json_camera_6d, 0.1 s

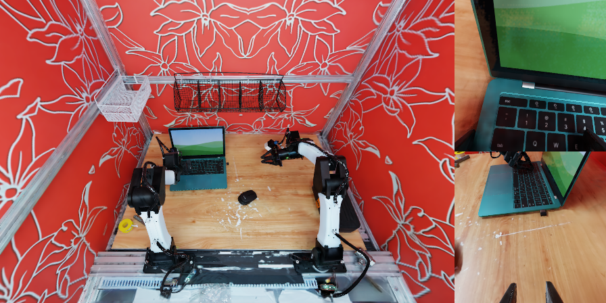R 193 42 975, -89 26 39, 7 -75 66, 24. L -264 80 1047, -2 -15 99, 98 -18 -1, 96. Camera 870, 0 -65 -76
{"right": {"position": [0.193, 0.042, 0.975], "rotation": [-0.459, -0.613, -0.643, 0.072, -0.747, 0.661], "gripper": 0.024}, "left": {"position": [-0.264, 0.080, 1.047], "rotation": [-0.181, -0.972, -0.149, 0.983, -0.182, -0.006], "gripper": 0.096}}

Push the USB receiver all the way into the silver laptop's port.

{"right": {"position": [0.175, 0.041, 0.986], "rotation": [-0.454, -0.610, -0.649, 0.057, -0.747, 0.662], "gripper": 0.018}, "left": {"position": [-0.235, 0.074, 1.046], "rotation": [-0.169, -0.976, -0.140, 0.983, -0.157, -0.094], "gripper": 0.096}}
